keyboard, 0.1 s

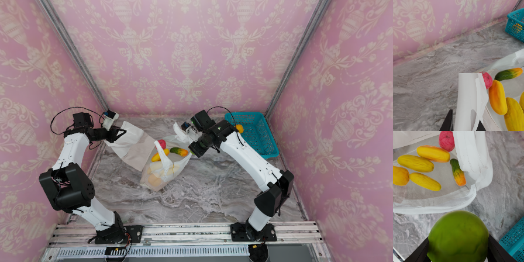R 4 630 421, -30 89 35, 63 -9 77, 62. L -386 660 541, 56 55 62, 79 -12 -60, 18. Camera 880, 0 77 63, 100 0 0

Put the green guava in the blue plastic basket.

R> d12 f4 w9 e2 x6 L> x4
